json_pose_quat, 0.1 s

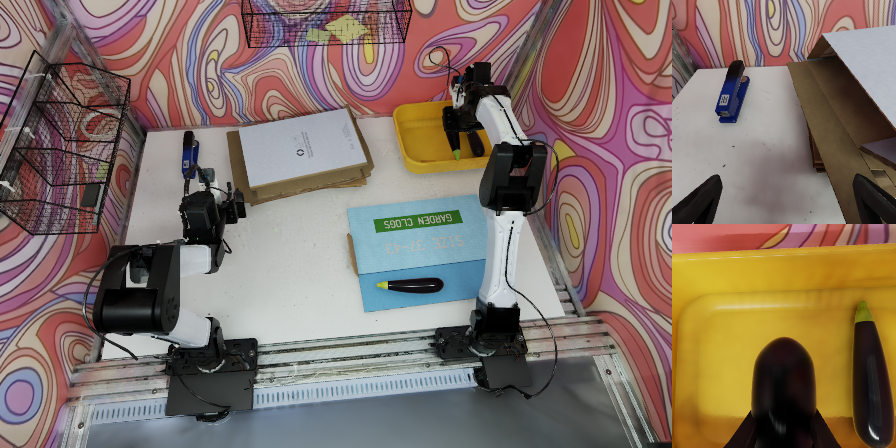R 591 -342 98, 49 4 -87, 4 -100 -2, 29. L 381 305 111, 92 8 -38, 6 -100 -5, 90. Camera -189 39 918, 50 -3 -87, -6 -100 0
{"right": {"position": [0.591, -0.342, 0.098], "rotation": [0.014, -0.966, -0.018, -0.256], "gripper": 0.029}, "left": {"position": [0.381, 0.305, 0.111], "rotation": [0.037, -0.831, -0.014, -0.554], "gripper": 0.090}}

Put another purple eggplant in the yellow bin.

{"right": {"position": [0.620, -0.359, 0.088], "rotation": [0.004, -0.957, -0.016, -0.291], "gripper": 0.024}, "left": {"position": [0.381, 0.306, 0.111]}}
